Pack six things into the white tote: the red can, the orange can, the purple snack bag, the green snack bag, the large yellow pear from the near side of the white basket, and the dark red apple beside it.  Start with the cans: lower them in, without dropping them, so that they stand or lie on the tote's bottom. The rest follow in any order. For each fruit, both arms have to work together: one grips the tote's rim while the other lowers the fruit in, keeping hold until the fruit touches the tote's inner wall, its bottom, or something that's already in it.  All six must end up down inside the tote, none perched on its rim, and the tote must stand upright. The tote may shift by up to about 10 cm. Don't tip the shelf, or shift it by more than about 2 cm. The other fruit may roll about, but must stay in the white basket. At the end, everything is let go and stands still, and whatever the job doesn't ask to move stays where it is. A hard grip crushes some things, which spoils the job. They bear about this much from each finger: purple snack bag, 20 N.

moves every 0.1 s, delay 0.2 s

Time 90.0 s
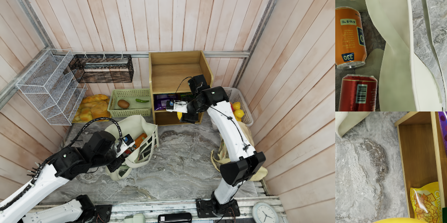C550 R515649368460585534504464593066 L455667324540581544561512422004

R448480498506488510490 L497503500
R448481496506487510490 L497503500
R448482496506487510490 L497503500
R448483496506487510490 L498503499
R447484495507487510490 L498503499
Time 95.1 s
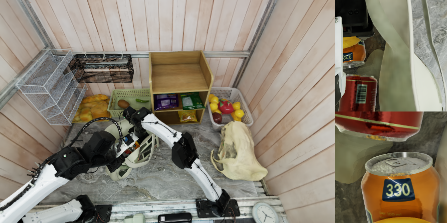C550 R460701360481598502431485571066 L455667324540581544561512422004

R503503497 L497503500
R503503497 L497503500
R503503497 L498503499
R503503497 L498503499
R503502498 L497503500
R503502497 L497503500
R503502497 L497503500
R502502497 L498503499
R502505498502498499490 L498503499
R501508499506497500490 L497503500
R500510502509496501490 L497503500
R500511504509496500490 L497503500
R499510505506496500490 L498503499
R499509505504497499490 L498503499
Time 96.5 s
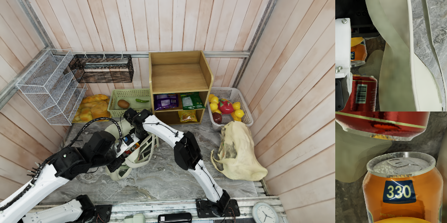C550 R461701359480598506431481570066 L455667324540581544561512422004

R500510504502497498490 L497503500
R500510504502498498490 L497503500
R500510503502498498490 L497503500
R500510503501498498490 L498503499
R501510502501498498490 L498503499
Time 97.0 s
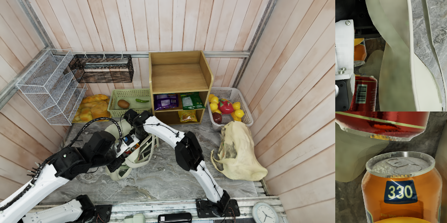C550 R460702359478597509430478568066 L455667324540581544561512422004

R501510502501498498490 L497503499
R501510502501498498490 L497503500
R501510502501498498490 L497503500
R501510502501498498490 L497503500
R501510503501498498490 L498503499
R502510503501498498490 L498503499
R502510503501498498514 L497503500
R501510502501498498514 L497503500
R501509502501498498510 L497503500
R498495503503498501500 L498503499
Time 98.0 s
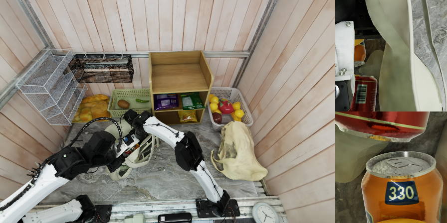C550 R460704359480597509430479568074 L455667325540580544561512422004

R500495501 L498503499
R500495501 L497503499
R497473496496498502500 L497503500
R494452491491499504500 L497503500
R491434488492498509500 L497503499
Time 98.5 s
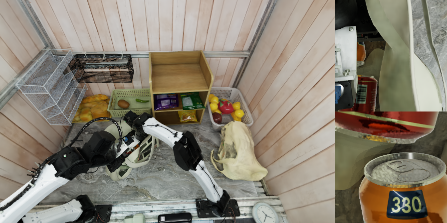C550 R460705360481598509429479568079 L455667325540580544562512422004

R492423482495497515500 L498503499
R495421483498497519500 L498504498
R495419488500498522500 L498503498
R496427493503498520500 L498503498
R500419497504501524500 L498503498
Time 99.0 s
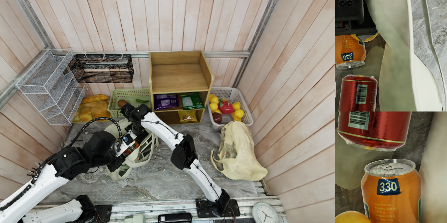C550 R457691358474597502429480568079 L455667325539580545562512423004

R505413498503503526500 L498503498
R502424498503503523500 L498503499
R501420503504507526500 L498503499
R503419504503510528500 L498503498
R502428501503508524500 L498503498
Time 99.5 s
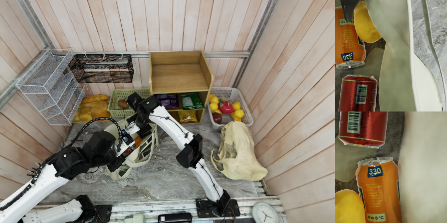C550 R460674358459591502436470571079 L455667325539580545562512423004

R511424503503513524500 L497503499
R518423503503516524500 L497503499
R527431503502518522500 L497503499
R533434506504518521500 L498503498
R534440507504516519500 L498503498
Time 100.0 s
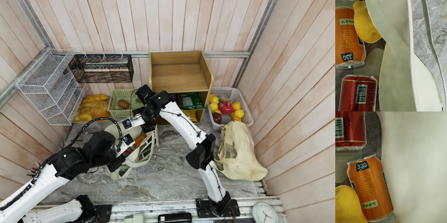C550 R466662361447585507453464581079 L455667325539580545562512423004

R534450506504514517500 L498503498
R534457506504513515500 L497503498
R535462503503512514500 L497503499
R535461504504511514500 L497503499
R536462503505511513500 L498503498
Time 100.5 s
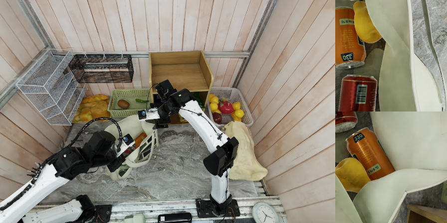C550 R483656364445582516475465590079 L455667325539580545562512423004

R536464503505511513500 L498503498
R536467502505511512500 L498503498
R536468503505511512500 L497503499
R535469503505510511500 L497503499
R535471503506510511500 L497503499
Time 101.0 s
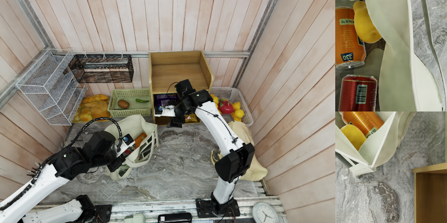C550 R502656367446581522492470595079 L455667325539580545562512423004

R535473502506510510500 L498503498
R535474501505510510500 L498503498
R534473503506509510500 L498503498
R535475502506509509500 L497503499
R535478500505509508500 L497503499
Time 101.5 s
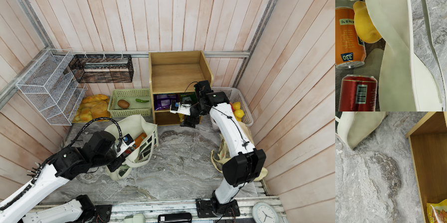C550 R520658370448581527511474596079 L455667325539580545562512423004

R535478499505508507500 L498503498
R535478499505508507500 L498503498
R534479499505508507500 L498503498
R534480499505508506500 L497503499
R534481499505508506500 L497503499
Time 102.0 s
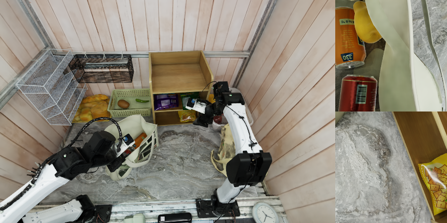C550 R538660373451581533529480594079 L455667325539580544562512423004

R534482500505507505500 L497503499
R534484502504508505500 L498503498
R534487504503508505500 L498503498
R534488507503508505500 L498503498
R533489511504508505500 L497503499
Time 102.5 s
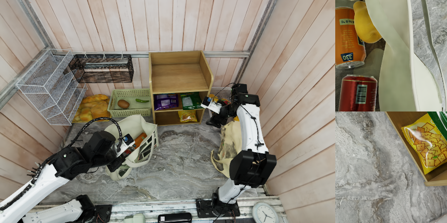C550 R556661374455581537544485588079 L455667325539580544562512423004

R531491515504509505500 L497503499
R528493517504509504500 L498503499
R524498522503510504500 L498503498
R522501526503511504500 L498503498
R522502530503512504500 L497503499
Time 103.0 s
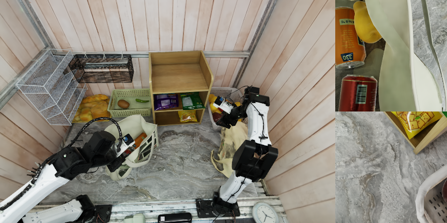C550 R572668377458583536557494582079 L455667325539580544562512423004

R522504533503513503500 L497503499
R523505535503513502500 L497503499
R523506535502513502500 L498503498
R525506536502514501500 L498503498
R526507535502514501500 L498503498
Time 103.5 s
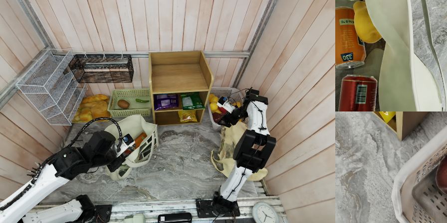C550 R579680385458584533568505574079 L455667325539580544562512423004

R525505533502514500500 L497503499
R519496527504511499500 L497503499
R517492524504509499500 L497503499
R515489522505508499500 L498503498
R516489522505508499500 L498503498
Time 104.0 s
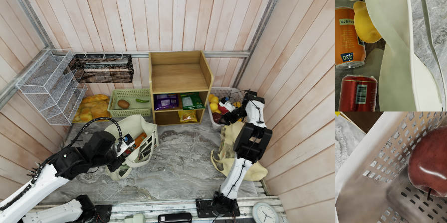C550 R586692394460586531577513563079 L455667325540580544562512423004

R514491519504507500500 L498503498
R513489518505506499500 L497503499
R511487516505506499500 L497503499
R509485514505505499500 L497503499
R510484515506505499500 L498503498
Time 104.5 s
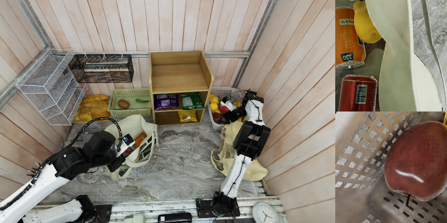C550 R590696398461587531581515557079 L455667325540580544562512423004

R510485516506505499500 L498503498
R510485514505504499500 L498503498
R508483513506503499500 L497503499
R507481511506503498500 L497503499
R505479509507502498500 L497503499
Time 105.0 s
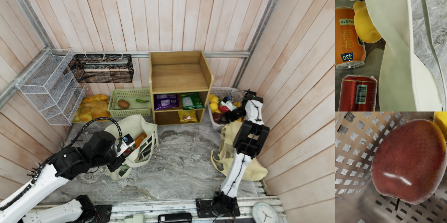C550 R591699400462587531583517554079 L455667325540580544562512423004

R505479509507502498500 L498503498
R505479509507502499500 L498503498
R504479508506502499500 L498503498
R504480508506501499500 L497503499
R503482506506501499500 L497503499
